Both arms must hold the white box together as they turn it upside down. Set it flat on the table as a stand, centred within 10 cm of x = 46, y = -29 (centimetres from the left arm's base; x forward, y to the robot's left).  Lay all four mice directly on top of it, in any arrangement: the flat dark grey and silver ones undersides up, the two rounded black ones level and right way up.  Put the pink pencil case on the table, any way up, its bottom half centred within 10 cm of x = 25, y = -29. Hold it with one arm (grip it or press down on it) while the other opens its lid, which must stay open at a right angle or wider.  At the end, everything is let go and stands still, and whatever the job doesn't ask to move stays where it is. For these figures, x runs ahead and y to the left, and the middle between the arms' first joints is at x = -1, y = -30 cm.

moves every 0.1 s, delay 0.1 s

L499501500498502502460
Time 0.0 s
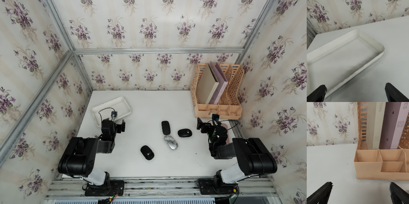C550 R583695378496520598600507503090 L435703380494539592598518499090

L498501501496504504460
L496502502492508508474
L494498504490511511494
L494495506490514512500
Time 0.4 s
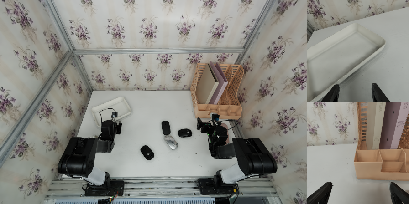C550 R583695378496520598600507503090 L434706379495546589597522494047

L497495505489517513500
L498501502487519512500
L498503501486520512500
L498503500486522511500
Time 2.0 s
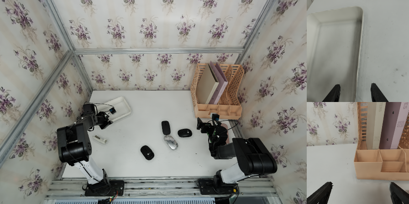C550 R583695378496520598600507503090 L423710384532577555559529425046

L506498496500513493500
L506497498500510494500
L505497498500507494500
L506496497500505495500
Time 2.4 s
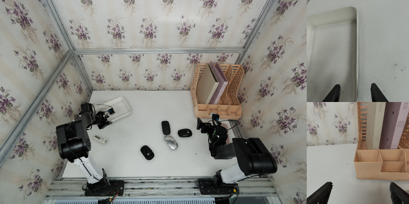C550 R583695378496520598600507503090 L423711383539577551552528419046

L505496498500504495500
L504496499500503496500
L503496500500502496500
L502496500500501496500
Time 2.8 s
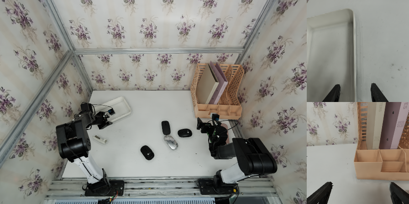C550 R583695378496520598600507503090 L424711383541576550550527418046

L502498500500501497500
hold
hold
hold
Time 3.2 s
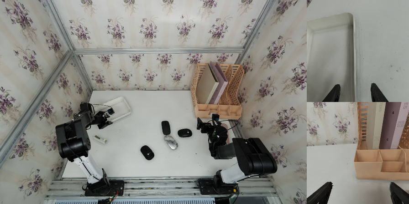C550 R583695378496520598600507503090 L424710383544575550550525417046

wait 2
L502504504
L505508506
L509516512
L512520517
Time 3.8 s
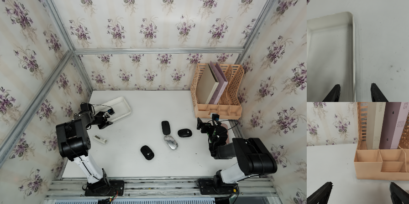C550 R583695378496520598600507503090 L424711383545575549550524417046

R497499501501497497500 L515522519
R494499502501493494500 L513521519
R489498504503487490500 L508516518502497502500
R486495507505483486500 L504514516502496503500
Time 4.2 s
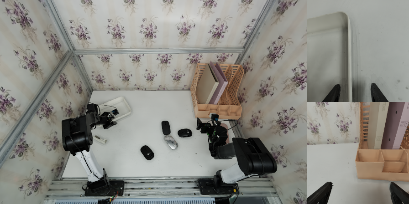C550 R582696378493520598600505506090 L430718387547574547548523416046

R484492509507480483500 L500508511502496503500
R481486510510478482500 L497504508502497503500
R479484510513477481500 L496502505501497503500
R478486508513477481500 L497503503500497503500
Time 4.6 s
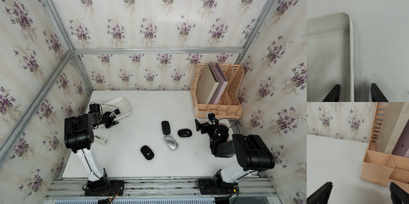C550 R579697380479520596597491524090 L431720390547573549549524416046

R479487508514477481500 L498503503500498503460
R479486507515477482500 L498503502500498503460
R480486507516478482500 L497503502500498502475
R479488506516478482500 L499503500
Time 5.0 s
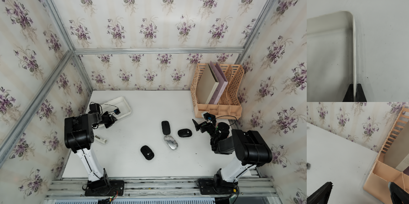C550 R573695382461516591587473542090 L431720391545574550550525417002

R480488506517478483500 L499503500
R481489505517478483500 L499503500
R482490505518479484500 L499493499
R481491504518479484500 L499484498
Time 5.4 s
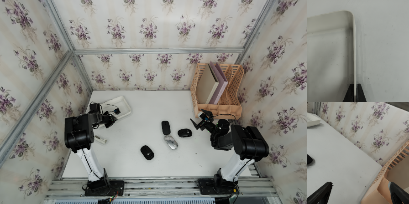C550 R568693384445511583571454553090 L431720391545574550551525418002

R482493503517480485500 L502470496
R483493502517482486500 L504455495
R487496501514485489500 L505451496501501501499
R489498501512487490500 L517450497504505500499
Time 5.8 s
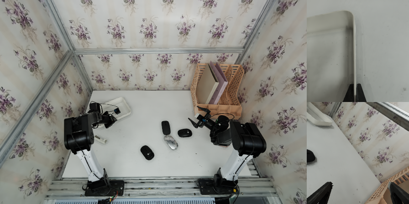C550 R563691386432507573553437556090 L431718389544577547551522417002

R489498502512487491500 L529454495505507500499
R489497503512487491500 L537460491504509499499
R489499503512487492500 L542464488504509499499
R489501501511487492500 L542468486504509498499
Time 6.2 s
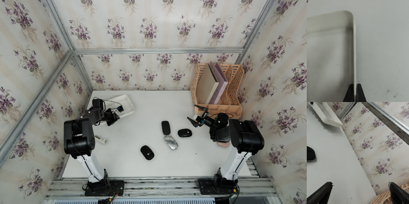C550 R560689387424504565541425553090 L440709387546577545545524414002

R488502501511487492500 L542472484503508498499
R491502500508490494500 L529477488503505498499
R491502501508491495500 L529477488503505498499
R490503501508490495500 L531476488503506498499
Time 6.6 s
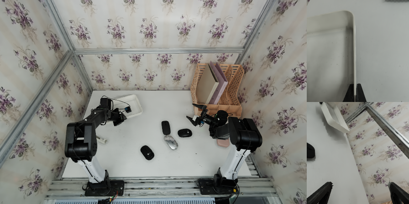C550 R558689388418503557530417547090 L452705383550577541537523410002

R489503502509488494500 L538474486504507498499
R490502501507490495500 L531476489504506498499
R489502500508490496500 L531476488504506497499
R488504500508490496500 L531476488504506498499
